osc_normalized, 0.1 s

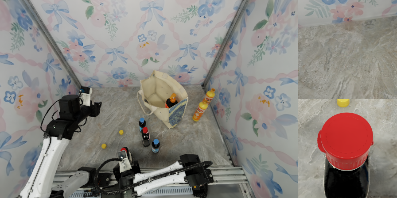R 57 86 174, 72 20 -66, 28 -96 1, 74. L 328 254 344, 84 -15 -52, -18 -98 -1, 56. Camera -90 -32 918, 61 -1 -80, -3 -100 -1

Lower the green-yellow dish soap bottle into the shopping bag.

[0.027, 0.011, -0.031, 0.000, 0.000, 0.000, -0.60, 0.000, 0.000, 0.000, 0.000, 0.000, 0.000, -0.21]
